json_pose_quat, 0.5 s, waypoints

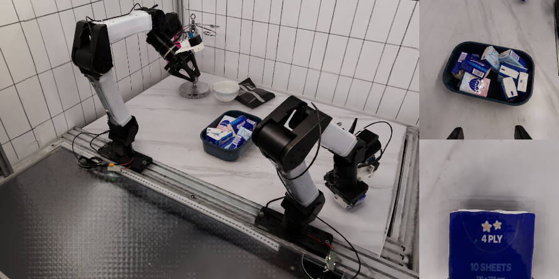R 180 -398 22, 29 -17 -94, -49 -87 0, 41. L 246 170 246, 13 -75 -65, -98 -18 0, 44. Camera -589 -391 718, 69 41 -59, 52 -86 1
{"right": {"position": [0.180, -0.398, 0.022], "rotation": [0.044, 0.953, -0.251, 0.164], "gripper": 0.041}, "left": {"position": [0.246, 0.170, 0.246], "rotation": [0.268, 0.697, -0.583, 0.320], "gripper": 0.044}}

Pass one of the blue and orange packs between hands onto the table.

{"right": {"position": [0.179, -0.398, 0.021], "rotation": [0.044, 0.953, -0.251, 0.163], "gripper": 0.081}, "left": {"rotation": [0.269, 0.697, -0.583, 0.319], "gripper": 0.045}}
